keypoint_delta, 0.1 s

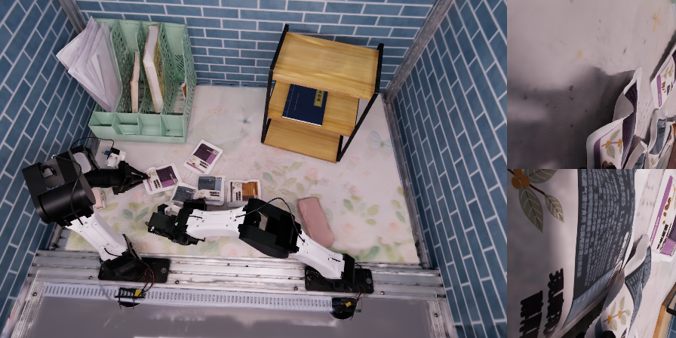R -150 937 390, 9 62 78, 8 -79 61, 8. L -348 926 472, 68 65 35, 59 -76 28, 9. Camera 959, 2 87 48, 100 -3 0

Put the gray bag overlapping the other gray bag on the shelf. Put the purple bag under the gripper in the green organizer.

R509448495483496503485510493 L502449485477517513483502522
